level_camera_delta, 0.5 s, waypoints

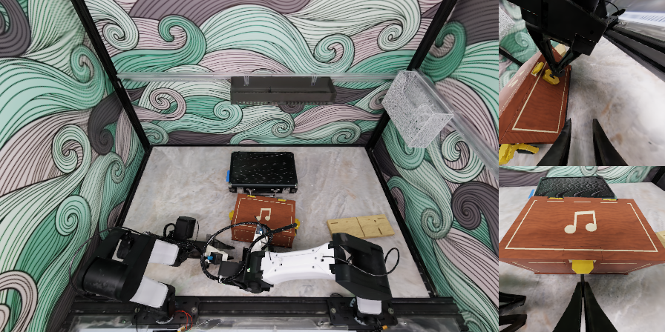R 35 782 323, 12 58 80, 99 -2 -14, 5. L -69 823 311, 92 38 6, -16 51 -84, 29. Camera 871, 0 76 65, 100 0 0

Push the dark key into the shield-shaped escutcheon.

R499500502500501502495 L501500500500500500501
